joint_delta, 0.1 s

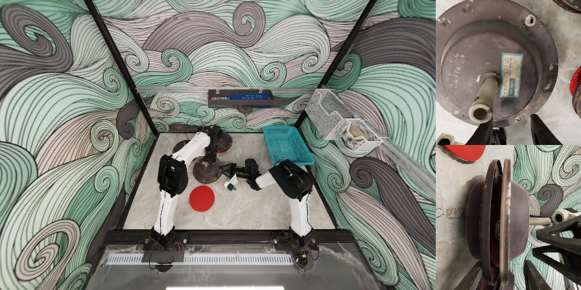R joints 30 123 48 60 -42 -103, 353 31 77, 28 94 -20, 1 20 98, 41. L joints -28 126 118 -78 0 -111, 392 98 126, 6 -3 -100, 99 -12 6, 43. Camera -55 60 795, 65 0 -76, 0 -100 0

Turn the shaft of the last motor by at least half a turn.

R499520497474526496499 L537466506445525542514
